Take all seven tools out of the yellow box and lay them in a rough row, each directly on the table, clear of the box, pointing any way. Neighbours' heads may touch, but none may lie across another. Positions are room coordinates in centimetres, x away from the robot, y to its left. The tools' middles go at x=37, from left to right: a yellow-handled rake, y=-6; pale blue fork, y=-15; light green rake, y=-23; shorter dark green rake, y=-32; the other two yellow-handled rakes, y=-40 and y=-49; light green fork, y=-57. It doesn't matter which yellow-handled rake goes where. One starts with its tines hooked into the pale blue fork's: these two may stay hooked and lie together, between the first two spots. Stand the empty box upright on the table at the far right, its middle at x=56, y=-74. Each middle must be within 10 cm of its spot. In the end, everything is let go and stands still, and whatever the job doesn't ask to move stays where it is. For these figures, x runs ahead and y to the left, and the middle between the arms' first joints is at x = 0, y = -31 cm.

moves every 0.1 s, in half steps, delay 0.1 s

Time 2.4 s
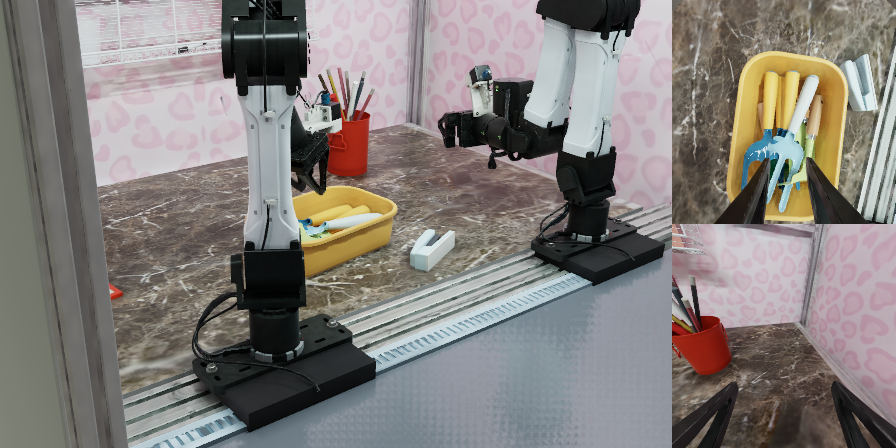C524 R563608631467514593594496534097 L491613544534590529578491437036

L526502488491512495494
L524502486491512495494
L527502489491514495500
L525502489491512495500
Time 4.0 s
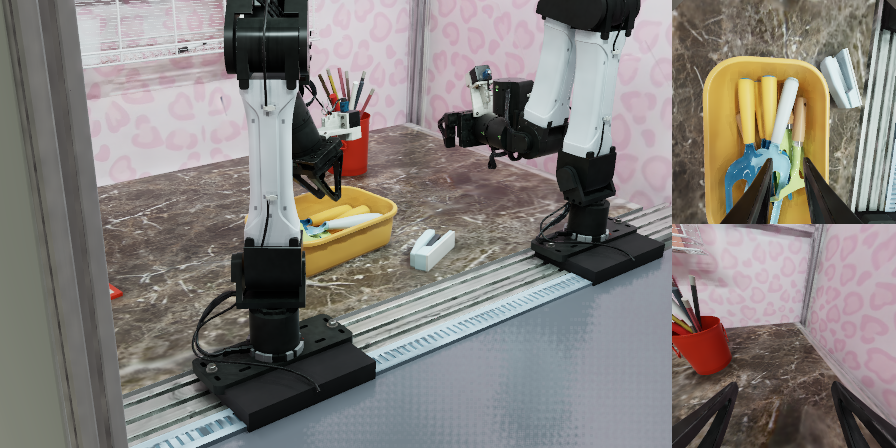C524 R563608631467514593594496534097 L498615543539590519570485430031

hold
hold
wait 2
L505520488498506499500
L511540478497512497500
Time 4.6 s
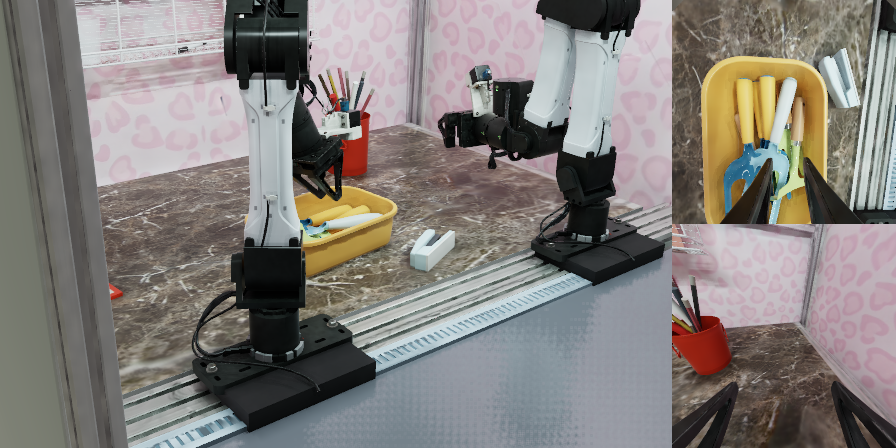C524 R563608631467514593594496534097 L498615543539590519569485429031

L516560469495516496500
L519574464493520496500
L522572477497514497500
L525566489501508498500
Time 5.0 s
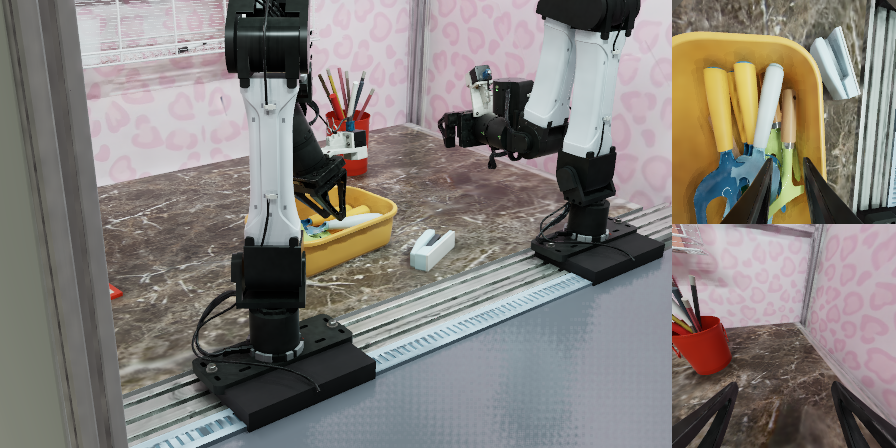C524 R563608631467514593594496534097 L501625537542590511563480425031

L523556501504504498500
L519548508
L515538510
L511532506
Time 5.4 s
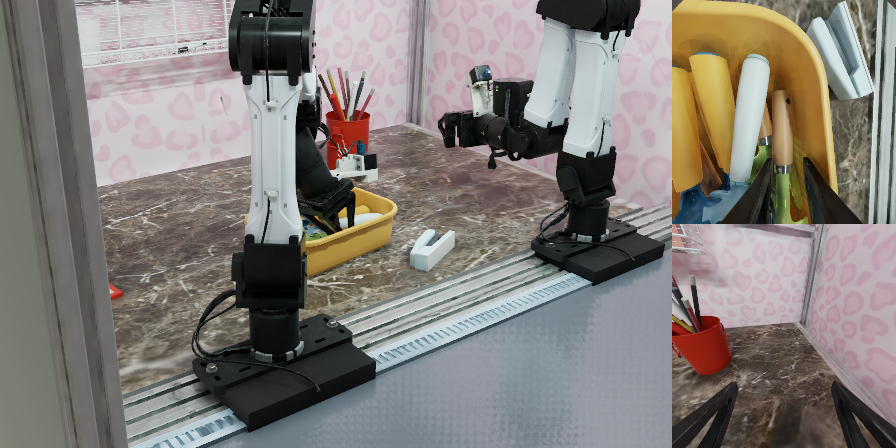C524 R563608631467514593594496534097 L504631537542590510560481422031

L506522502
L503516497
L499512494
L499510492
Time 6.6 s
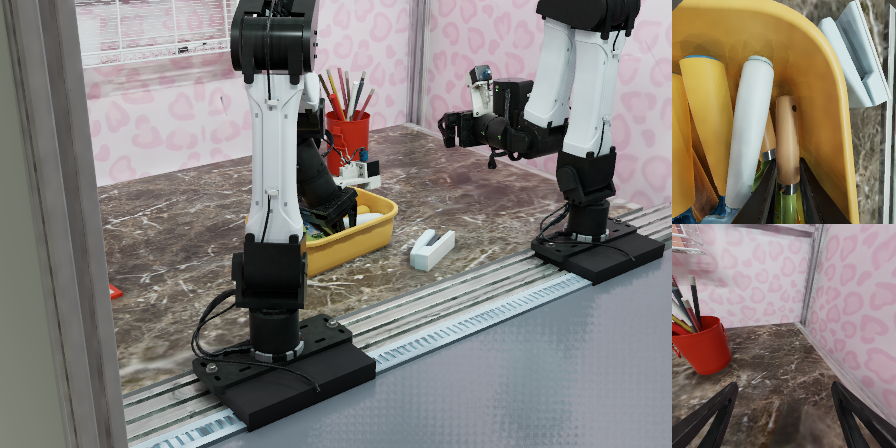C524 R563608631467514593594496534097 L505635539543589513561482423020

L504456498
L506432499
L509412505
L506398505
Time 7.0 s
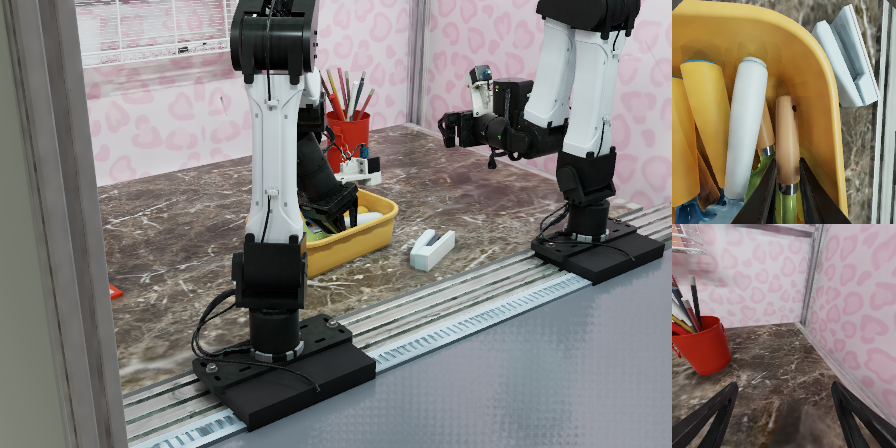C524 R563608631467514593594496534097 L505631538543590510561479424020

L503392505
L499402504
L497412500
L497430497
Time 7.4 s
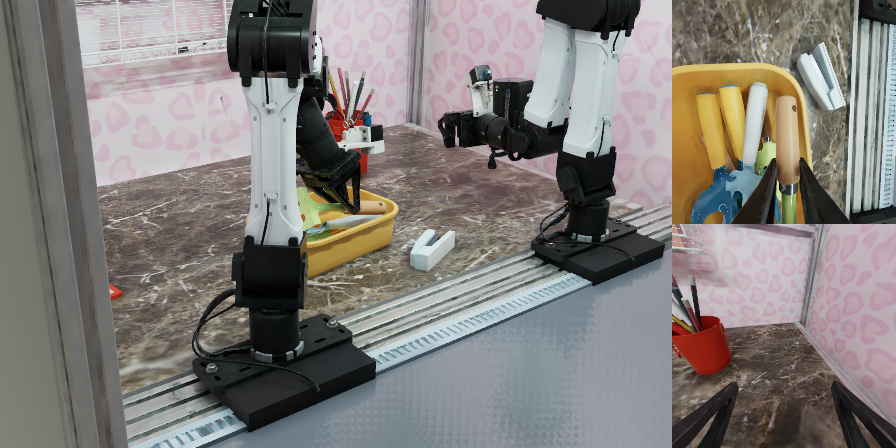C524 R563608631467514593594496534097 L506619539543590510561480423020

L496442499
L496454502507500501490
L496462507508500499490
L497466510510500501490
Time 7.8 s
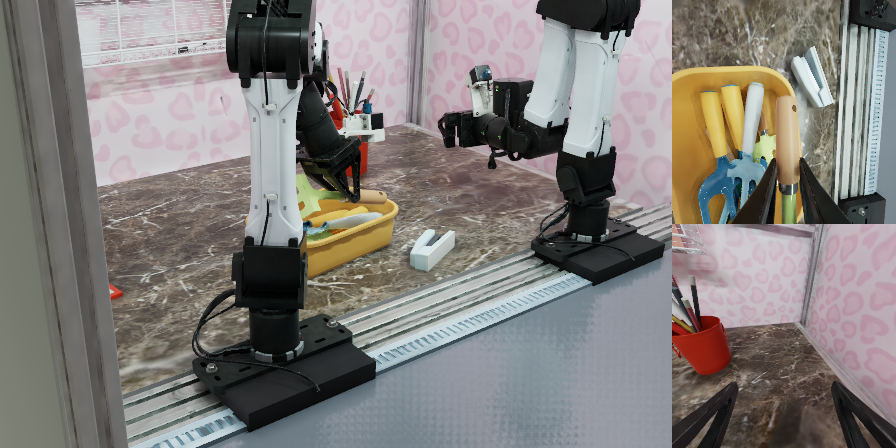C524 R563608631467514593594496534097 L506614537543590508561478424020

L498468512510500501490
L500468513511502499490
L498468514513502500490
L498472514511502499490
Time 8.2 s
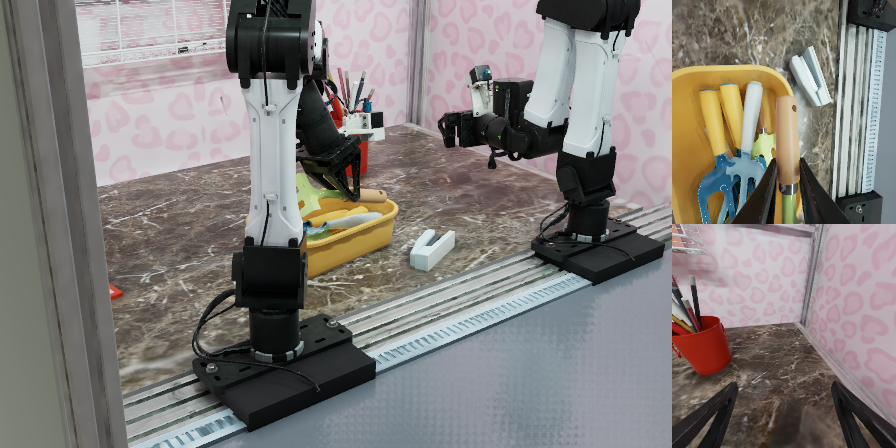C524 R563608631467514593594496534097 L506612537543590509561478424020

L499482510508502499490
L501494506
hold
hold
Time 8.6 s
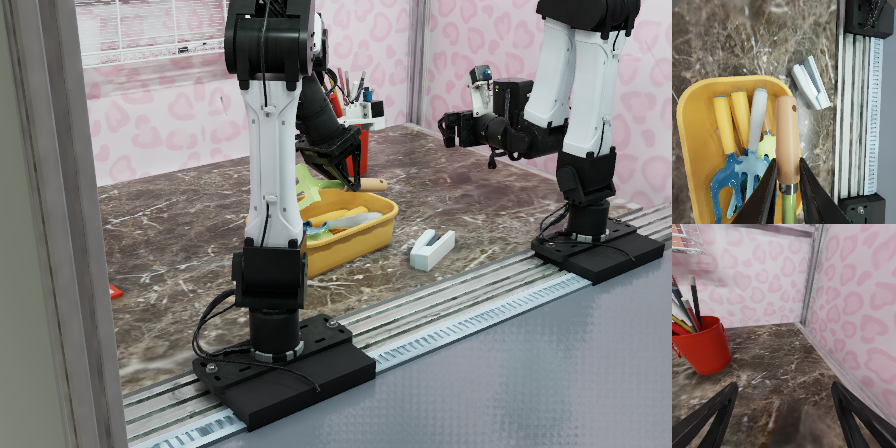C524 R563608631467514593594496534097 L506610538543590512561481423020

L490496512501490498490
L481492523501480496490
L465486539501464493490
L458482551502454488490
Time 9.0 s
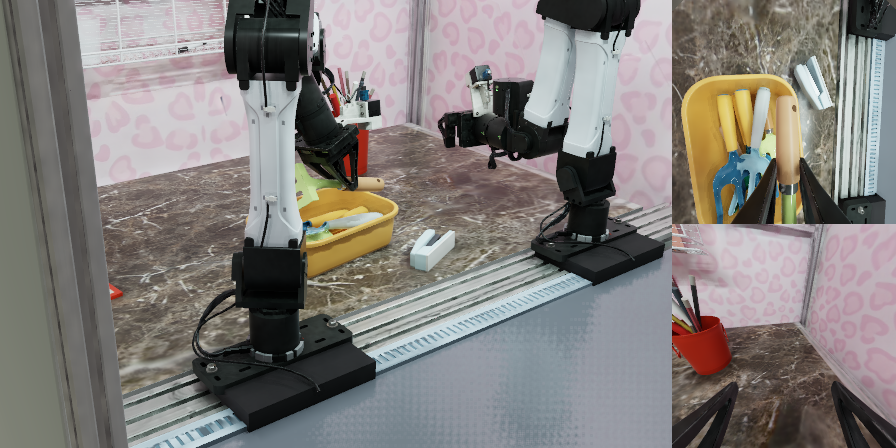C524 R563608631467514593594496534097 L504609540543589514566480427020

L457486558503448487490
L457492561503444487490
L459498562502444486490
L456502565503442484490
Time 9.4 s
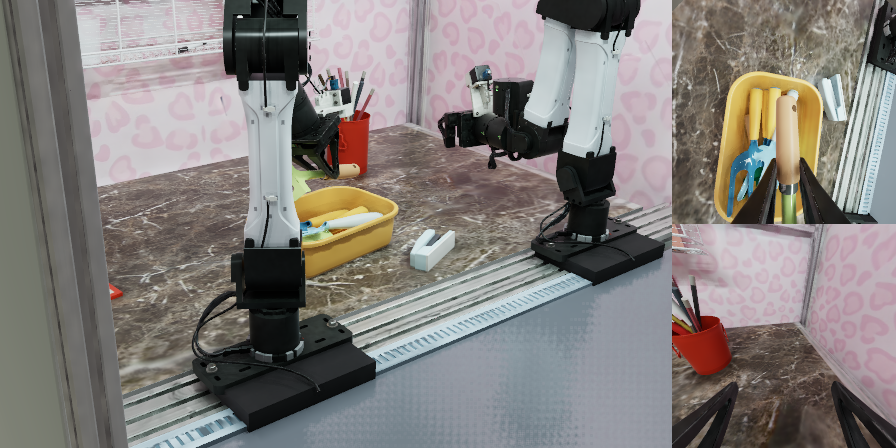C524 R563608631467514593594496534097 L497607546542588525579478443020

L455506567503442484490
L454512568503442484490
L454516568503442484490
L451518568502442486490
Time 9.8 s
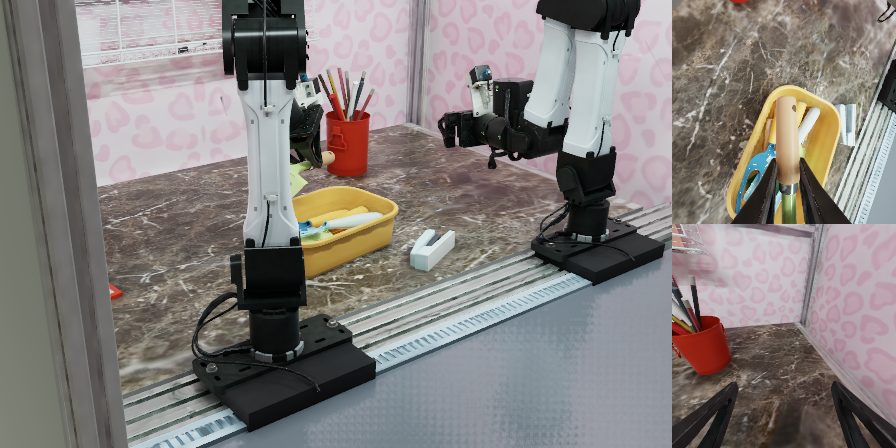C524 R563608631467514593594496534097 L490606555539584537590474466020

L448520569502440486490
L445522569500438487490
L441520571502438488490
L437516573503438490490
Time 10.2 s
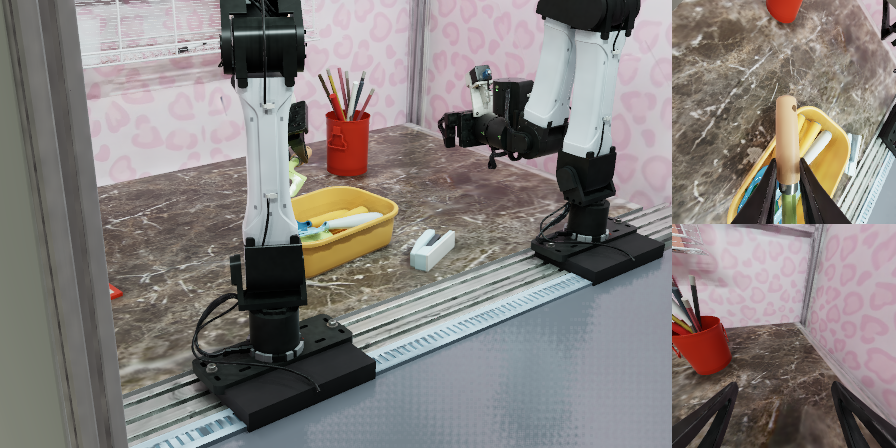C524 R563608631467514593594496534097 L483608563533582548594466494020

L436514574505436491490
L433510577506436489490
L433512577508436491490
L432514576508436491490
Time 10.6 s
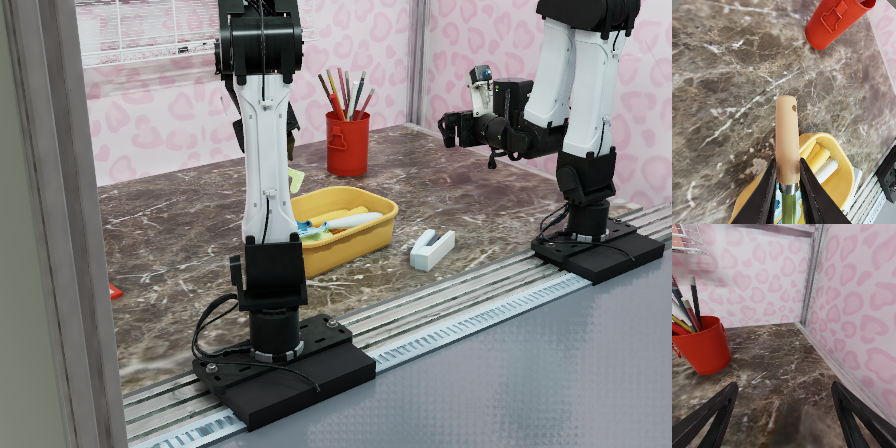C524 R563608631467514593594496534097 L476609572523580555590461519020

L431518573506436492490
L431518573506436492490
L431518570506438492490
L433516564506442492490
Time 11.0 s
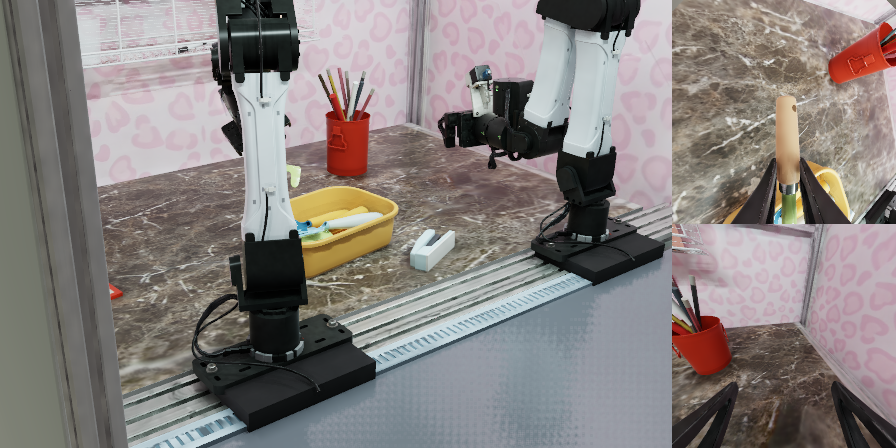C524 R563608631467514593594496534097 L470611579513579559581457539020

L444528552507450495490
L451540543507458498490
L465566526506470499490
L476582516504478501490
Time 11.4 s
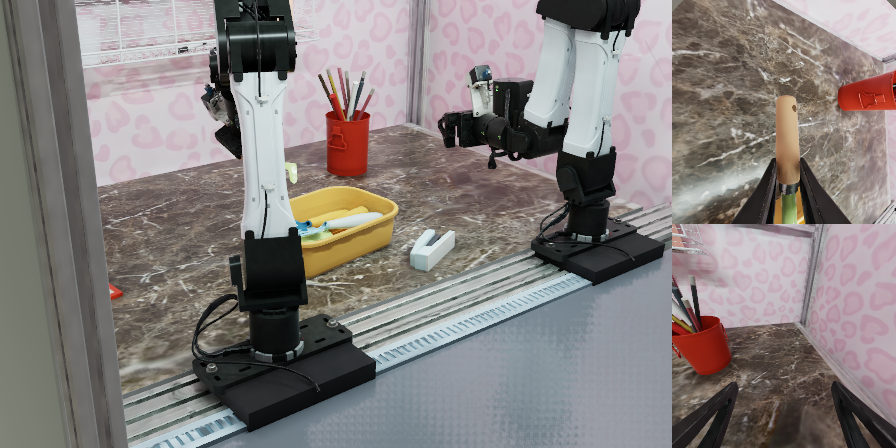C524 R563608631467514593594496534097 L464614586505578562570453554020

L482576506503484503490
L485572506503488503490
L487560510506490505490
L488558511506490505490
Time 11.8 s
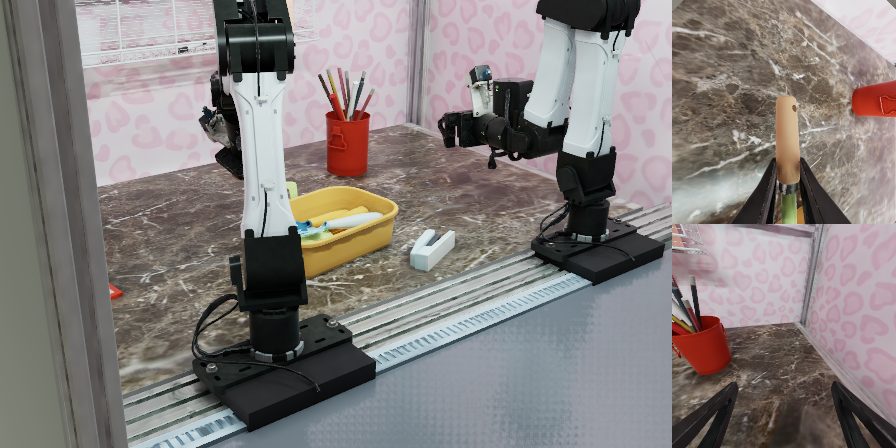C524 R563608631467514593594496534097 L464624585503578562567452557020

L488550508503490505490
L488548505503492505490
L486542504503492505490
L487544503502492504490
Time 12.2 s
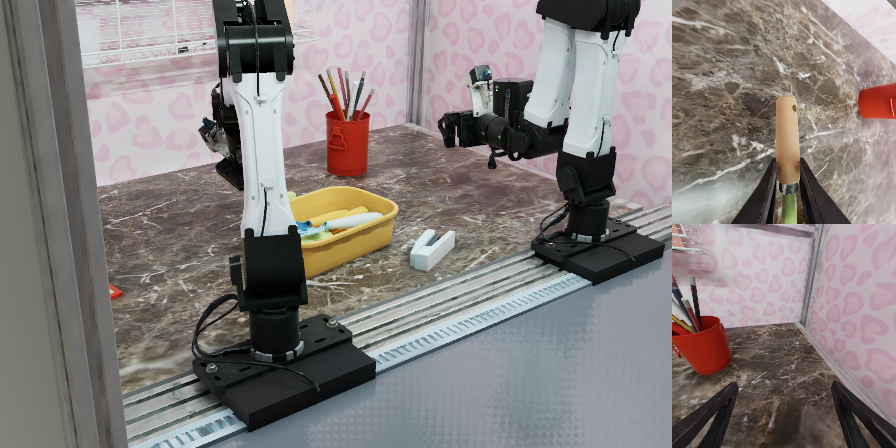C524 R563608631467514593594496534097 L463628586502578563567452557020

L489546501502492504490
L490542499500492503490
L490542499500492503490
L490542499500492503490
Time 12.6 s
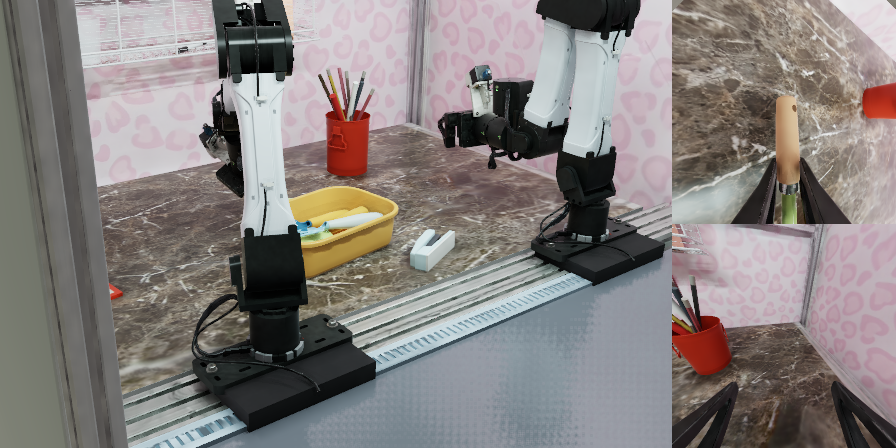C524 R563608631467514593594496534097 L463631585502577563567452557020

L490542499500492503490
L488538498499492504490
L490532499499492504490
L490528499499492504490
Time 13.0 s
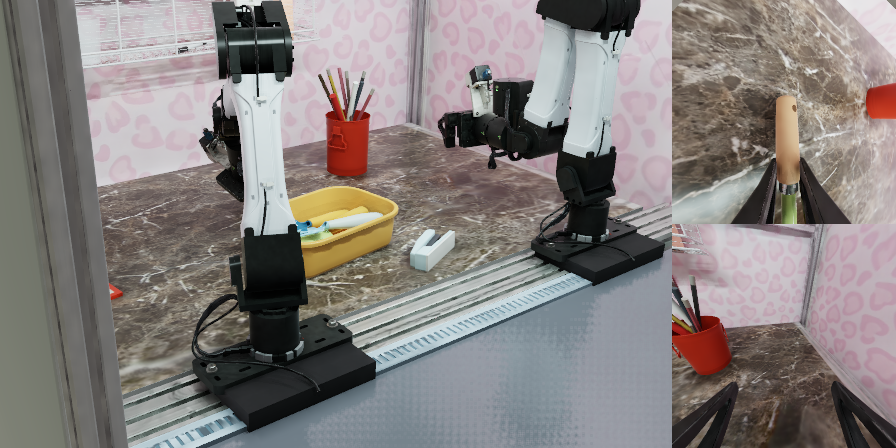C524 R563608631467514593594496534097 L463632585502577563567452557020

L490528499499492504490
L490528499499492504514
L493526499500494503512
L496516499500496503510
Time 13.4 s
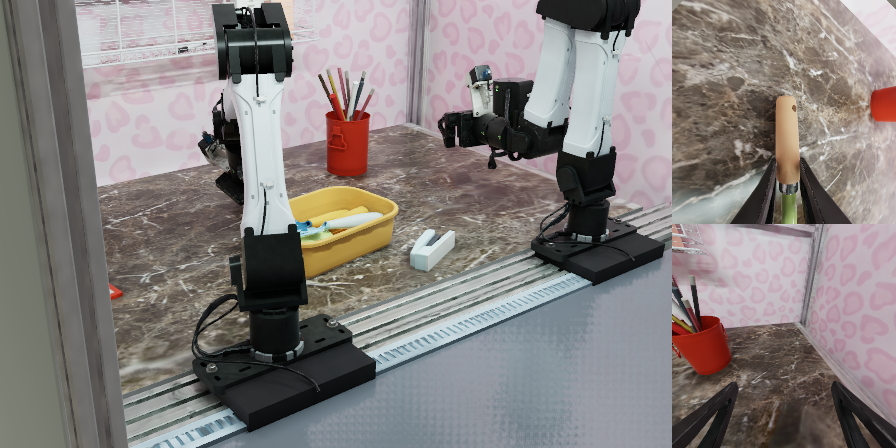C524 R563608631467514593594496534097 L462635585499577563566453559032

L498506499
hold
L503504497
L501504496
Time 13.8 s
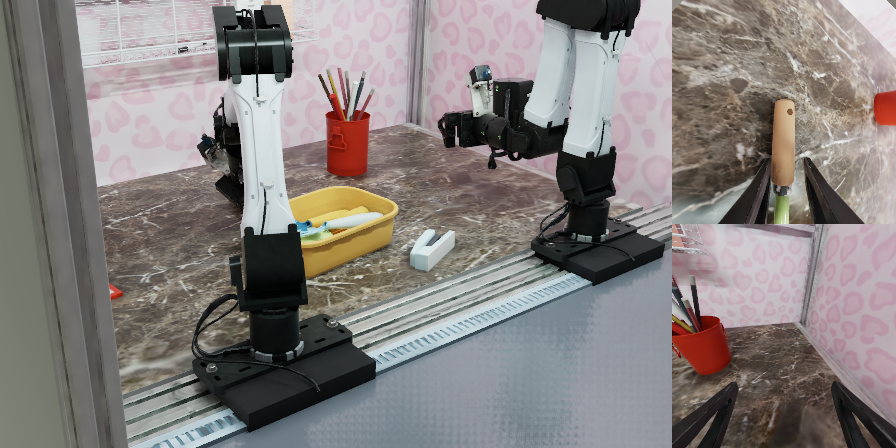C524 R563608631467514593594496534097 L462635586498577564566453559032

L501504496
L501504496
L501504496
L501504496
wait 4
L502478478
L502454460
L507418433
L510380420
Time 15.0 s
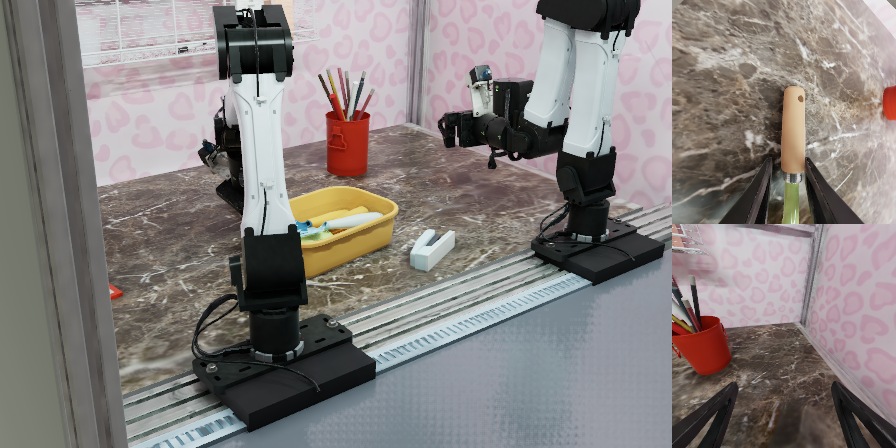C524 R563608631467514593594496534097 L463636581498579561565455561032

L517384423508514506500
L521408431508526512500
L527448436503538518500
L533474439501546521500
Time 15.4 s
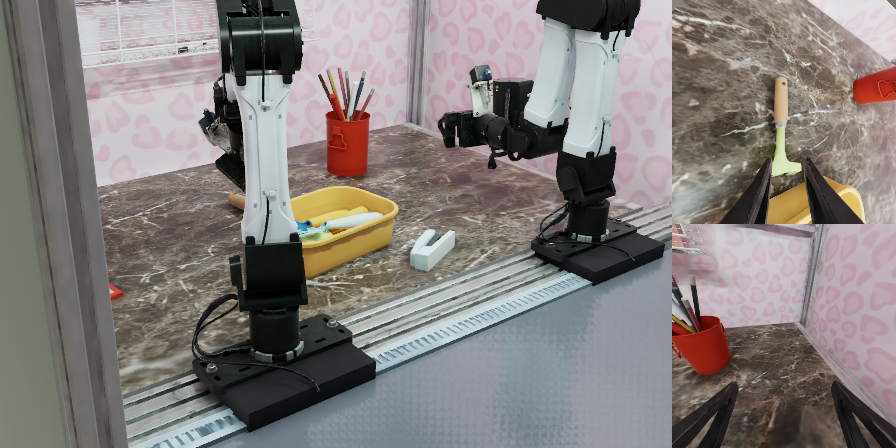C524 R563608631467514593594496534097 L466620568500577564572456553032

L539478444501550524500
L544476451505554525500
L549472450508556525500
L559474448510556526500
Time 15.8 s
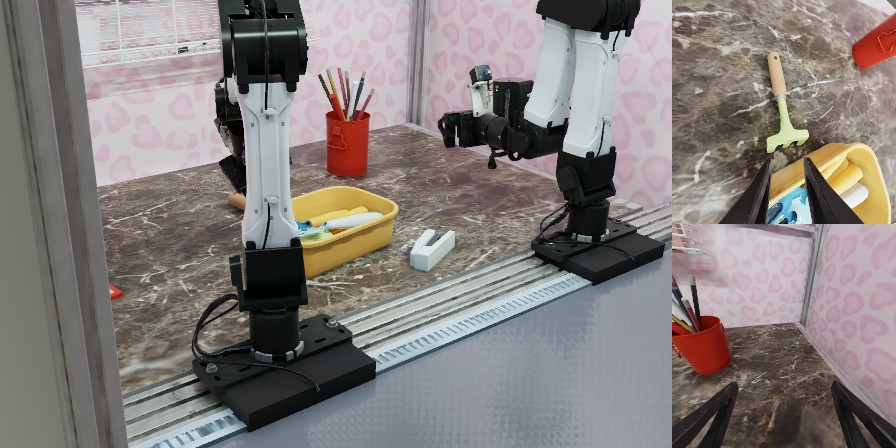C524 R563608631467514593594496534097 L470620559505579561585464539032

L554476457510556526500
L542476468510556526500
L528478482508556525500
L524482484508556525500
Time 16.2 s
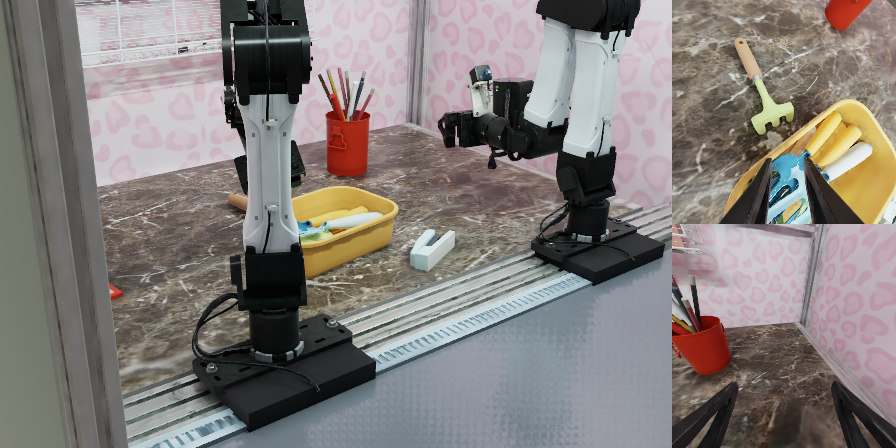C524 R563608631467514593594496534097 L478619552512579560596476512032

L525482482508556525500
L525478482511558525500
L525476482511558525500
L528478482509558523500
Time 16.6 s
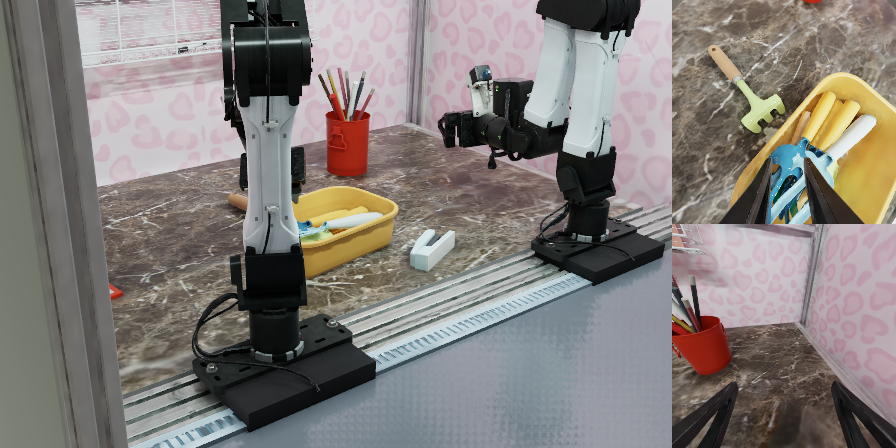C524 R563608631467514593594496534097 L480620548518581556598488487032

L529480480509558523500
L529478480509558523500
L530474483511558522500
L530472483511558522500
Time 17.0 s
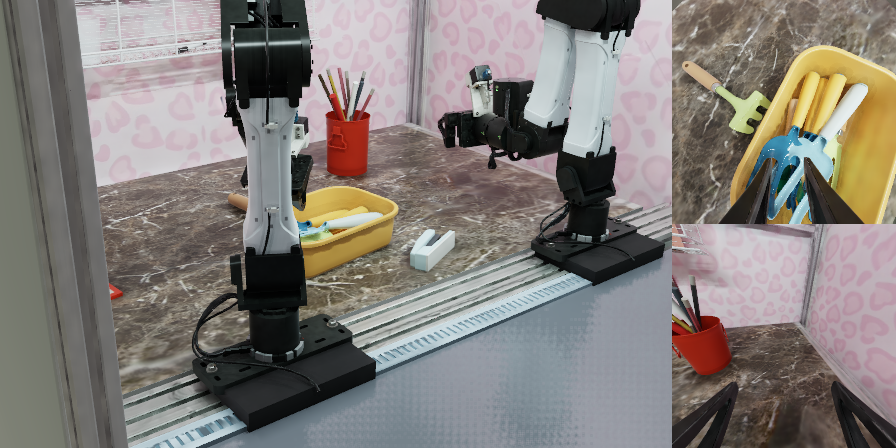C524 R563608631467514593594496534097 L483621545522583551594497465032

L530472486511558522500
L529468487513558521500
L528464492515556520495
L528464492513554519495
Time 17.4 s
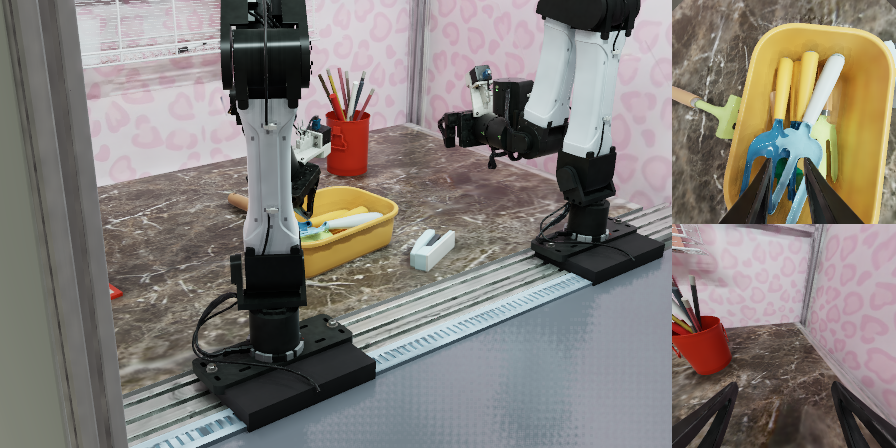C524 R563608631467514593594496534097 L486622540525586544579508439030

L523464498513538513500
L520466498512534510500
L518466497512534510500
L516466500512526507500
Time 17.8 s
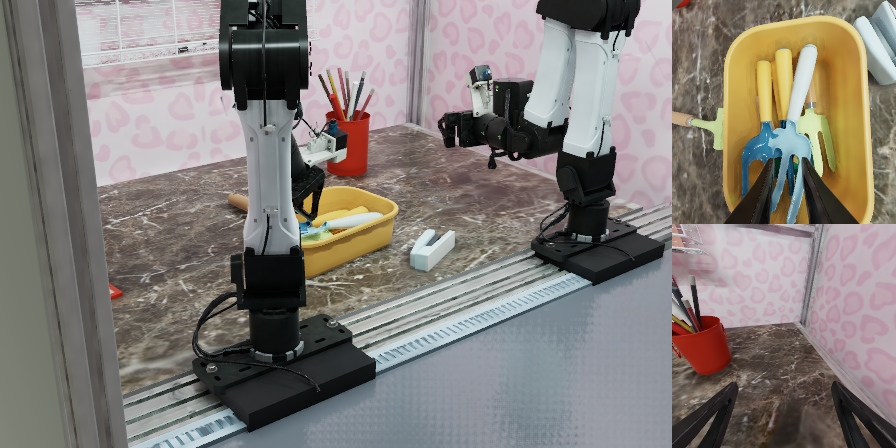C524 R563608631467514593594496534097 L488622538526587541568513428027

L514466502512526507500
L514466502512526507500
L514468502511526509500
L514466502511524509500
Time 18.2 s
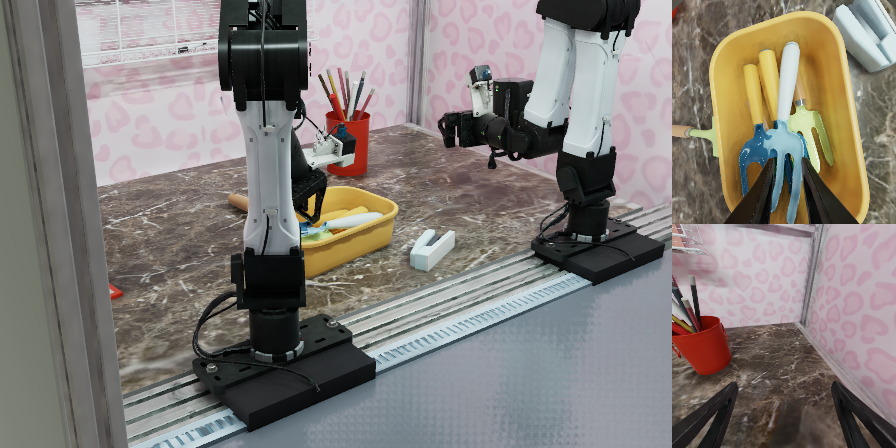C524 R563608631467514593594496534097 L490622536527589538557517419027

L512466505511518506500
L508468506510514503500
L504468508510510503500
L504468508510508501500
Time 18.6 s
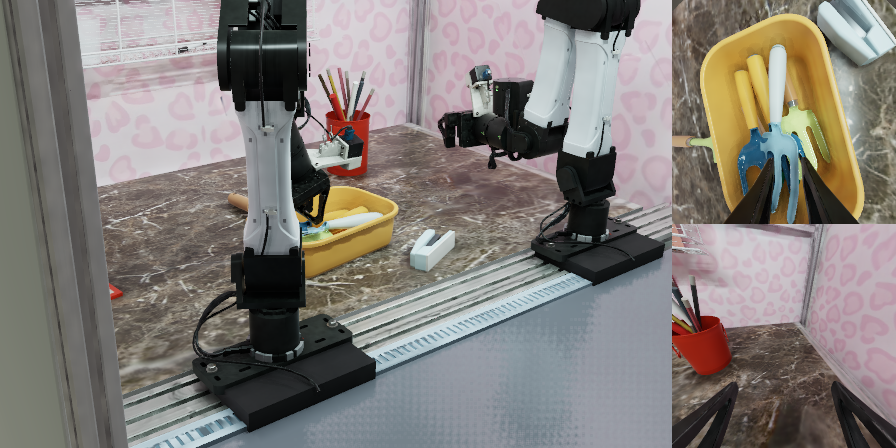C524 R563608631467514593594496534097 L491621536527589536550518416027

L504468511510506501500
L504468511510504501500
L504472511508502499500
L503484505
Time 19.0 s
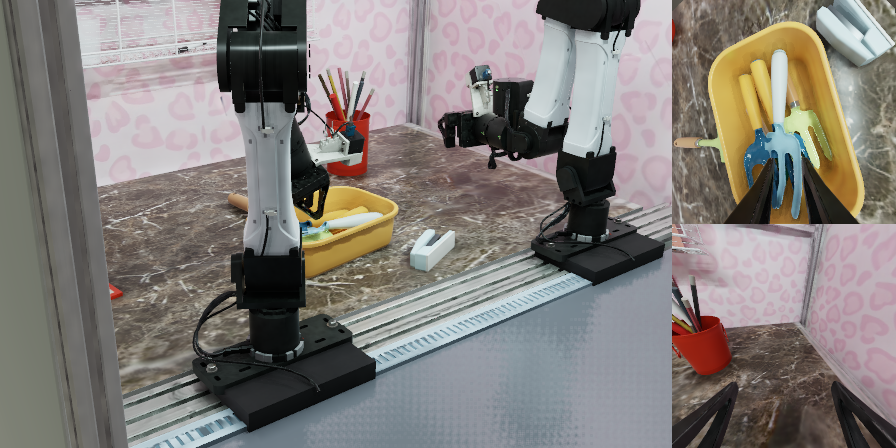C524 R563608631467514593594496534097 L491619537527588538549521415027

L503496500
hold
hold
hold
